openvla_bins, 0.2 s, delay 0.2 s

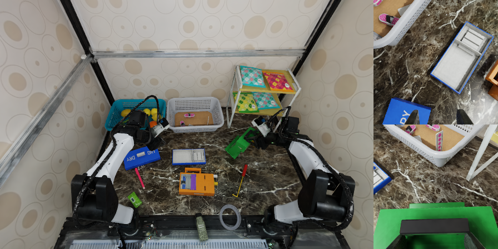R 332 61 853, -56 -5 83, 71 -55 45, 60. L -125 81 823, 51 21 83, 59 62 -52, 37. Camera 875, 0 -64 -77

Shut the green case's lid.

125 127 131 126 128 127 122 128 128 128 128 128 128 101
